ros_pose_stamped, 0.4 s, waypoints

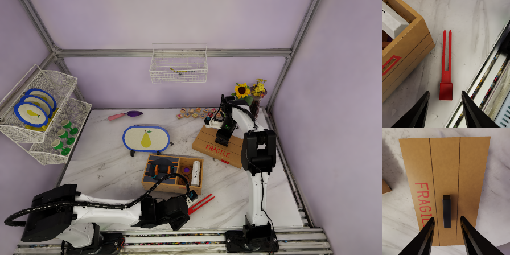R 451 -235 89, 7 13 -99, 89 -46 0, 46. L 101 -38 56, 29 -44 -85, -83 -55 0, 53. Camera -125 -61 881, 63 -2 -77, -2 -100 0
right_pose: {position: {x: 0.4507, y: -0.2353, z: 0.0885}, orientation: {x: -0.852, y: -0.518, z: -0.063, w: 0.036}}
right_gripper: {position: 0.0462}
left_pose: {position: {x: 0.1015, y: -0.0384, z: 0.0563}, orientation: {x: 0.847, y: -0.456, z: 0.240, w: 0.130}}
left_gripper: {position: 0.0533}

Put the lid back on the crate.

right_pose: {position: {x: 0.4508, y: -0.2358, z: 0.0880}, orientation: {x: -0.853, y: -0.516, z: -0.064, w: 0.036}}
right_gripper: {position: 0.0457}
left_pose: {position: {x: 0.0975, y: -0.0384, z: 0.0463}, orientation: {x: 0.839, y: -0.468, z: 0.241, w: 0.136}}
left_gripper: {position: 0.0545}
